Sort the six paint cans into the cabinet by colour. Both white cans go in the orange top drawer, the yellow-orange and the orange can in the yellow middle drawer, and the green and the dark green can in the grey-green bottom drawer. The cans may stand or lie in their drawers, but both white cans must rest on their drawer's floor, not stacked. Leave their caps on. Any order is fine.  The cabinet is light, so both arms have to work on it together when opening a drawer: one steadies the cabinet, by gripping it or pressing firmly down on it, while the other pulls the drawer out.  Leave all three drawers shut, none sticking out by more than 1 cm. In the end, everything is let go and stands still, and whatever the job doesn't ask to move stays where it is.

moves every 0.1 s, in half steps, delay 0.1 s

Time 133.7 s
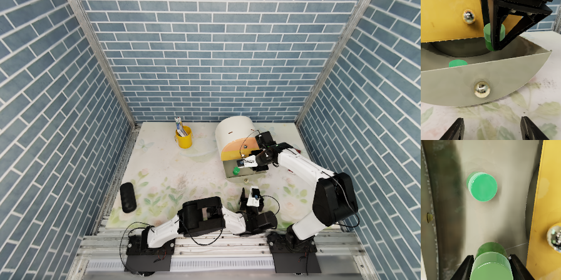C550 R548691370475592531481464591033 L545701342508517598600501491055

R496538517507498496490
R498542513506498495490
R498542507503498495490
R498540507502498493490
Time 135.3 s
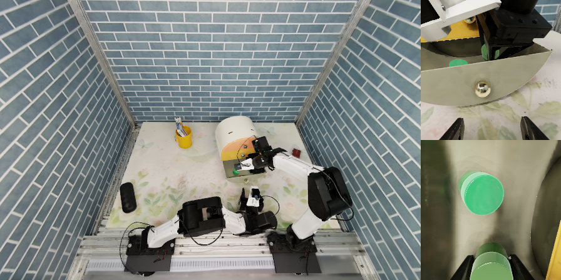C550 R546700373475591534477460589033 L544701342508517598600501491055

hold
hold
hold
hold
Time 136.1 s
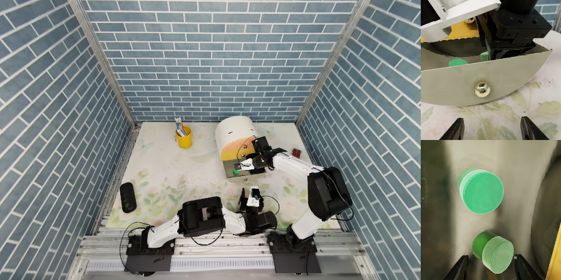C550 R546700373476591534477460589041 L544701342508518598600501491055

hold
hold
hold
hold
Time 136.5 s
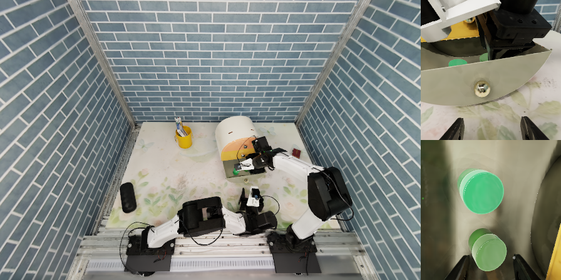C550 R546700373476591534477460589041 L544701342508518598600501491055

hold
R502484496498502501500
R506470492497504500500
R508450488494506500500
R511430488496508501500
R512410490496508501500
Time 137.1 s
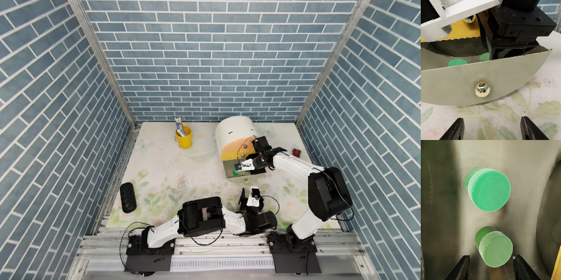C550 R547697372477592532479464591041 L544701342508518598600501491055

R517406483496510501500
R523412481494508500500
R528418477494508500500
R527412480494512505500
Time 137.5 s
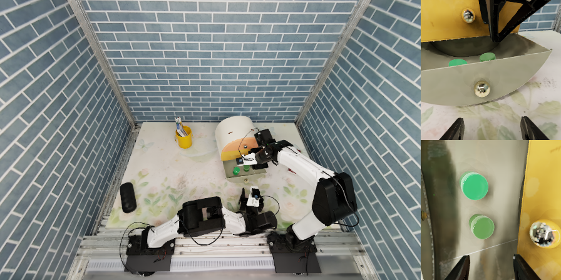C550 R548683370477592532482464592041 L544701342508518598600501491055

R524402485496518511500
R517406486498518513500
R505404488498522520500
R500404487497526524500
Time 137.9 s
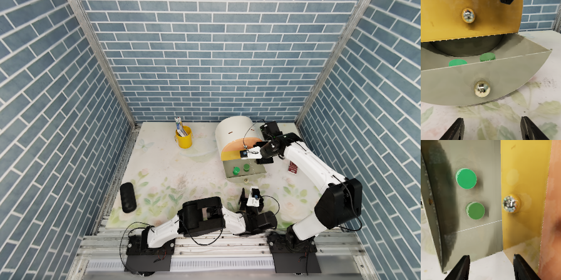C550 R550670371476591534492463593041 L544701342508518598600501491055

R498410491498526525500
R492406499497530531500
R487404506496534535500
R488420505496528529500
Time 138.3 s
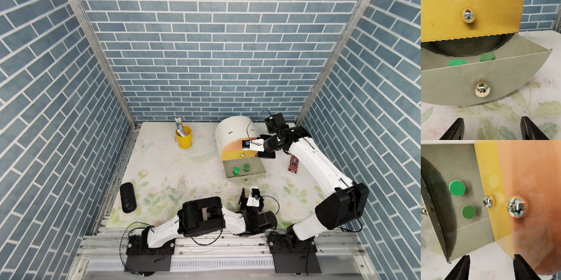C550 R549658372471588539508462592041 L544701342508518598600501491055

R481432518493530532489
R478444529487532534489
R481460527488524529494
R477458538489526533487
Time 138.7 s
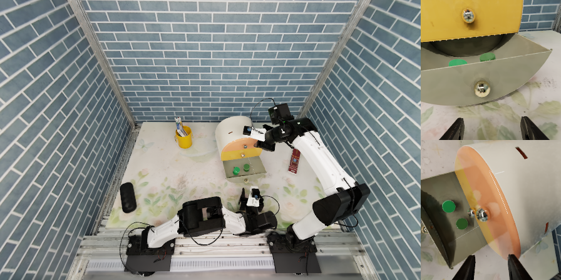C550 R546648378466584543526465590030 L544701342508518598600501491055

R471458543487528534487
R474462540490524532493
R469470550490524532490
R465476555487524534490
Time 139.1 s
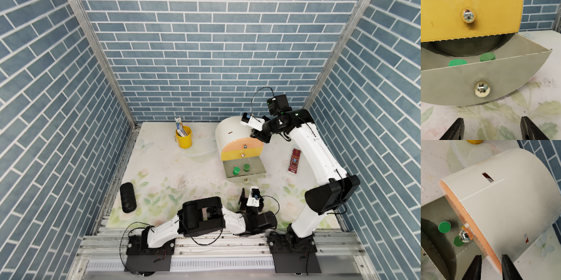C550 R541644386460581544543475587009 L544701342508518598600501491055

R465474558490522532495
R462486563487522532494
R460492565486520533495
R463490565487518532500
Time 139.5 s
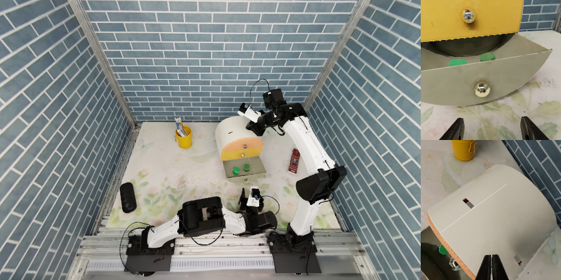C550 R536643396455577545554484582000 L544701342508518598600501491055

R462500563486518530500
R462506561485518529500
R471514546489514525500 L497500518
R482524528490510519500 L496502535500496500500
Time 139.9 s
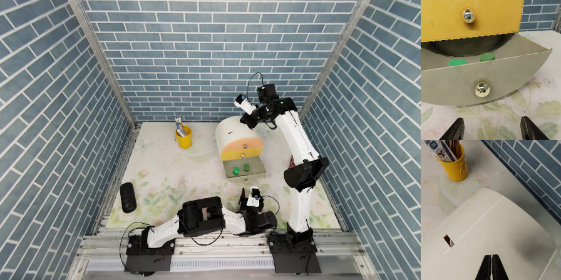C550 R531645407451574545563495577000 L545701342509518598600502491055

R489522509495504512500 L489502559500494500500
R492506509502500512500 L486504577499492498500
R495492507508500509500 L487506584499492498500
R498486501509500508500 L493508582499494498500
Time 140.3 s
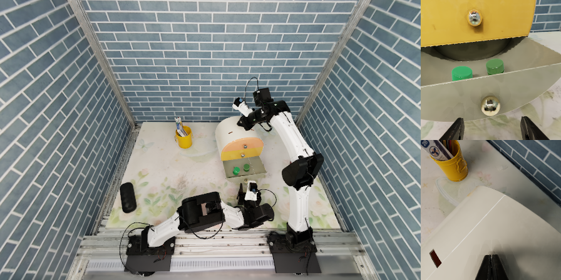C550 R530652408450575543565501576000 L541702353503518598600503497055

R500494500506500508500 L498504578500496497500
R500500500504498505500 L500500578502496496500
R502506499 L500498581502494496500
R503512497497498503500 L499498579502494496500
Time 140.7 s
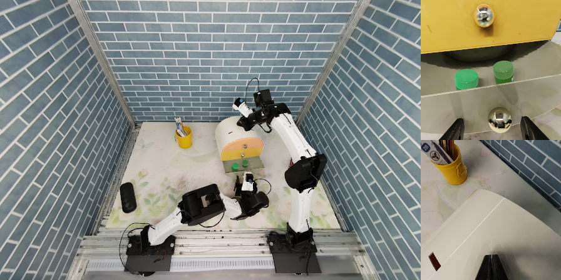C550 R529652409448573545565500576000 L539703365499518598600503501055

R506512495 L502498558
R505518493494500500500 L503498550
R505520490492500499500 L505498543500500497500
R506524492490500498500 L505498543
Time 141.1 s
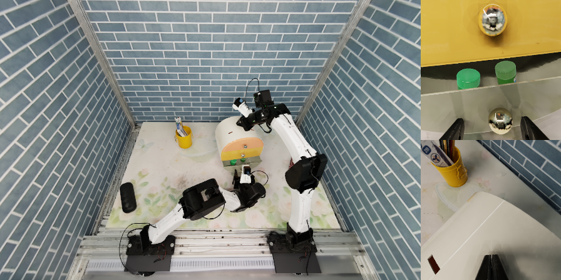C550 R529652409448572545565499576000 L538703372497519598600503502055

R509526492490500498500 L504496541502498496500
R508526491490500498500 L504496533
R508528491489500496500 L505496527
R509532489486500496500 L503498526
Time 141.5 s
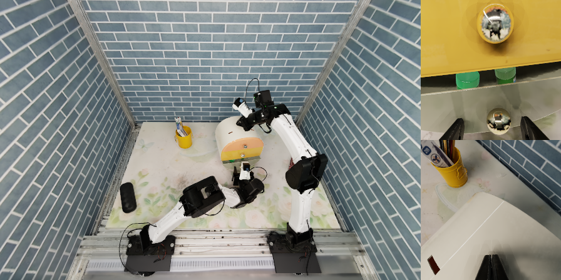C550 R529652409448572546565499576000 L537704375496519598600503503055

R511534488486500496500 L503498529502498496500
R511536488486500496500 L503498531
R510540487485500494500 L503496531
R510540487485500494500 L504496523
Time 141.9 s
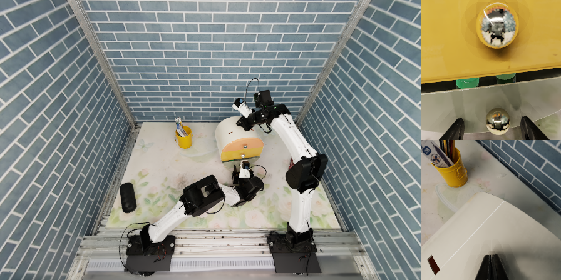C550 R529652409448572546565499576000 L537704378496519598600503504055

R511538488485500494500 L504496517
R511538488485500494500 L505498512
R511538488486500496500 L505498512
R508538488486500496500 L505496512
R508538488486500496500 L505496512
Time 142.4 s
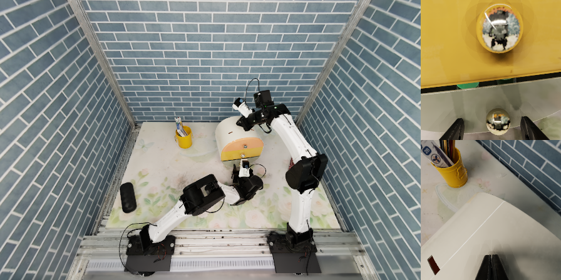C550 R529652409447572545565499576000 L537704379496519598600503504055

R508536488486500493500 L505496509
R508538488486500493500 L504498507
R508536488486502493500 L503498503
R509536489486502493500
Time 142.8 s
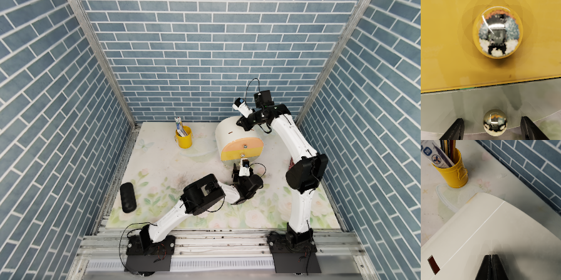C550 R529652409447572545565500576000 L537703380496518598600502504055

R509536489486502493500
R509536489488502495500
R509536489488500495500 L502500506
R509536489486502493500 L506500510
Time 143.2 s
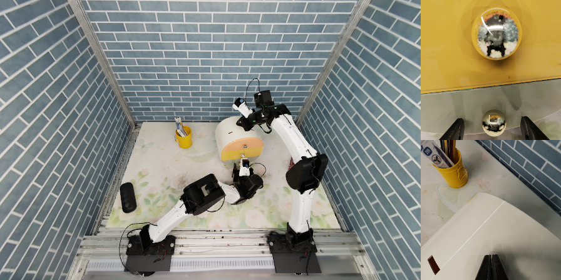C550 R529652409447571546565499576000 L537703380496518598600501504055

R507536489486500493500 L506500510
R507536489485500494500 L502500509
R509536489485502494500 L500500506
R509536489485502494500 L500500506
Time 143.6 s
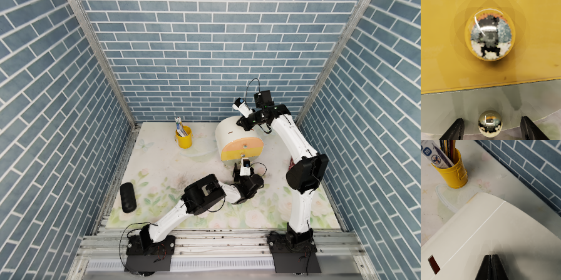C550 R529652409447571546565499576000 L538703381496518598600501504055

R507536489485500494500 L498500507
R507536489486500493500 L500500506
R507536489486500493500 L500500506
R507536489485500494500 L500500506
R509536489485502494500 L498500507
R507536489485500494500 L497500505
R505524490489500496500 L501498489
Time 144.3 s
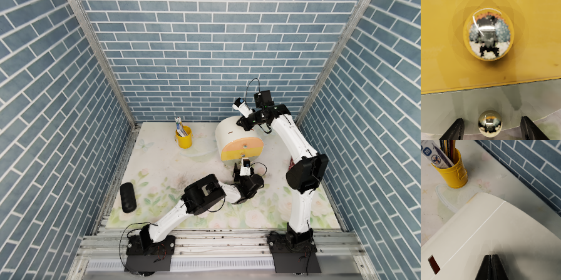C550 R529652409447571546565499576000 L538703381496518598600502504055

R504512492492500496500 L504498473
R502502493494500500500 L509496448
R500492494497500500500 L514494423
R500476494 L513480410
R500458497 L512462403
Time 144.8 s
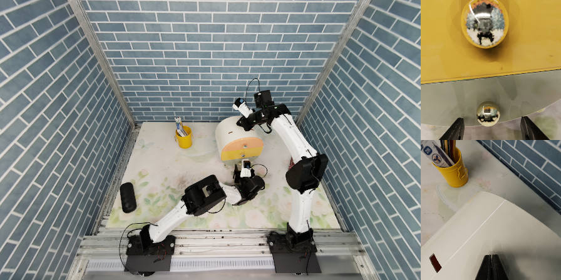C550 R530652408448573544565501576000 L540706375497519598600503503055

R502444499 L506434414
R502428499508500504500 L499412428505492496500
R507436484515502508514 L492416441505492496500
R512450471520502514506 L490428448504492499500
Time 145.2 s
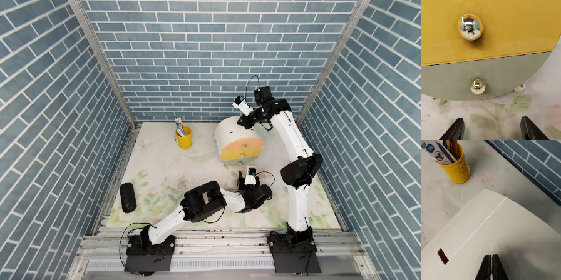C550 R530649407449576540565503576003 L543699366498520598600502502055

R517456467525502518518 L491448461504494499500
R500500500500500500513 L500500500500500500500
R500500500500500500510 L500500500
R497504521 L503498495
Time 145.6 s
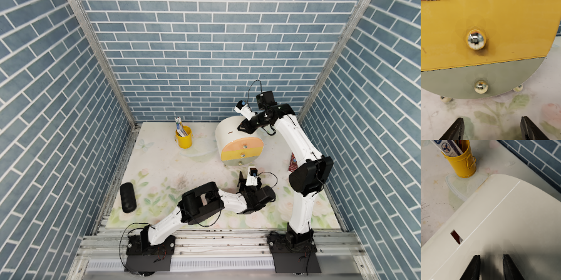C550 R531652403448577538565506576021 L543697364497521598600502502055

R501504510 L501498492
R503502503 L502498487
R503500503 L502496487
R503500503 L501496489
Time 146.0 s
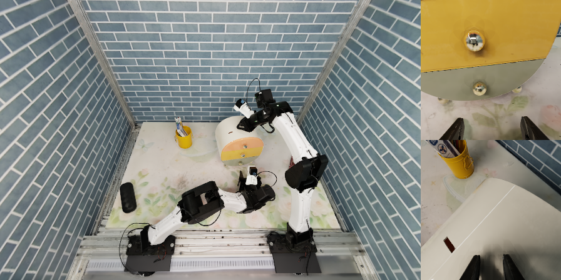C550 R531652404448577538565506576021 L543697365498521598600502502055

R503500503 L501496489
L501496489
L499496490
L496498493
L496496493
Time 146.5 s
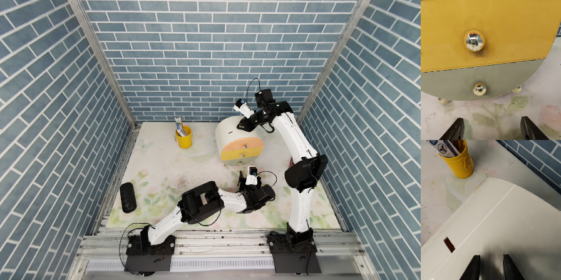C550 R531652404448577538565506576021 L543697365498521598600502502055

L498498494
L498498494
L497498497
hold
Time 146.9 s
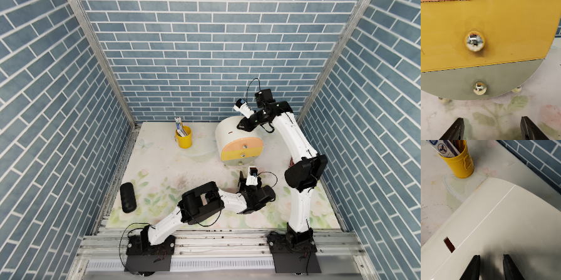C550 R531652404448577538565506576021 L543697364497520598600502502055

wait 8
R502490499503500500500
R502480496504500502500
R502466490507500502500
R506450485511500504500
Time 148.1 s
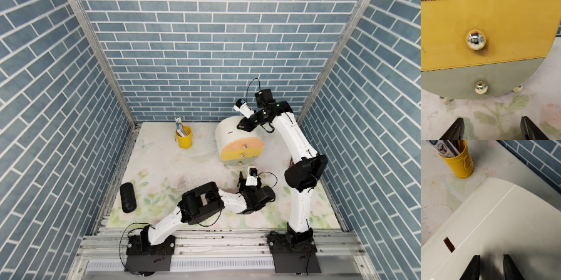C550 R531652404449577538565506576021 L543697364497520598600503502055

R505432478515500506509
R507414471519500507509
R506404466522498508516
R504392468526498509511
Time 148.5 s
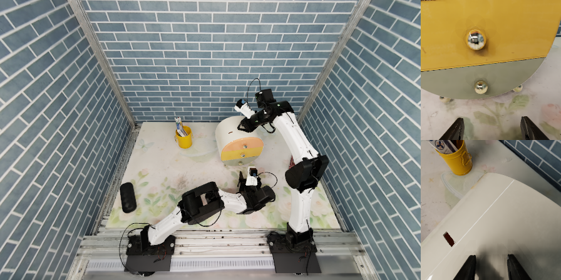C550 R533649401451578539566504575037 L543697364497520598600503502055

R502398475526498512506
R500408479525498511500
R497422484522496510500
R495432488519496510500
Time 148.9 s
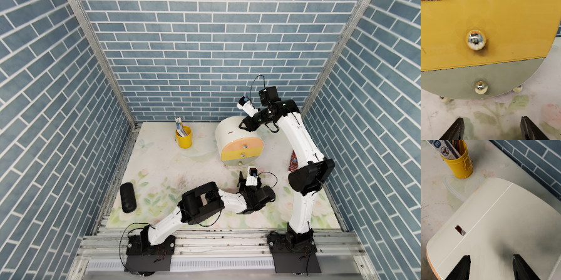C550 R534644400451576542567502575040 L543697364497520598600503502055

R495436488517496511500
R494436490519496510500
R494436490519496510500
R494436490519496510500
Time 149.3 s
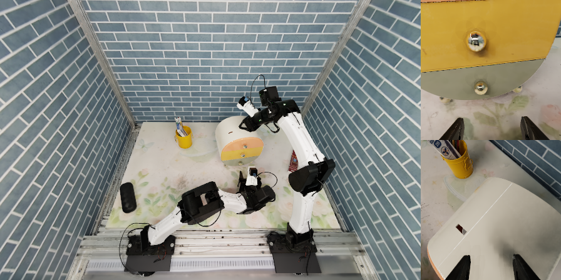C550 R534643399450576542567502575040 L543697364497520598600502502055

R494440492517496511500
R493452495513496510500
R492476499508496506500
R493496504
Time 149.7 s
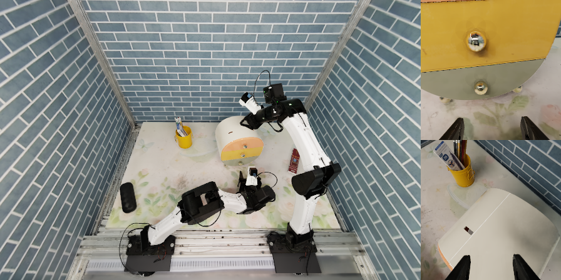C550 R533636398447571547565499576040 L543697364497520598600502502055

R495504504
R498506504
R498506504
R500508503
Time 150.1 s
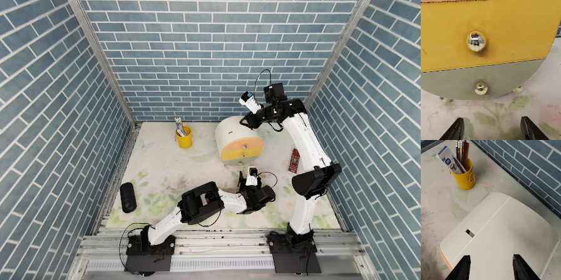C550 R533636398446570547565499576040 L543697364497520598600502502055

R500508503
R500506503
R500506503
R500506503
R500506503
R500506503
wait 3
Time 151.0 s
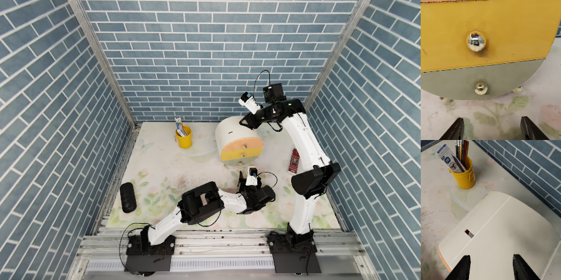C550 R533636398446570547565499576040 L543697364497520598600502502055

hold
hold
hold
hold
hold
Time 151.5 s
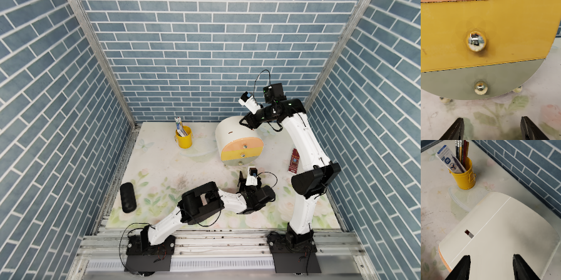C550 R533636398446570547565499576040 L543697364497520598600502502055

hold
hold
hold
hold
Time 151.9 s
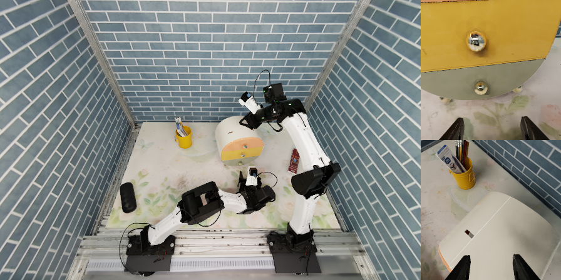C550 R533636398446570547565499576040 L543697364497520598600502502055

hold
hold
hold
hold
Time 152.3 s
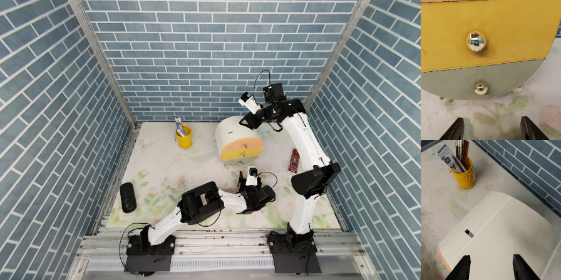C550 R533636398446570547565499576040 L543697364497520598600502502055

done
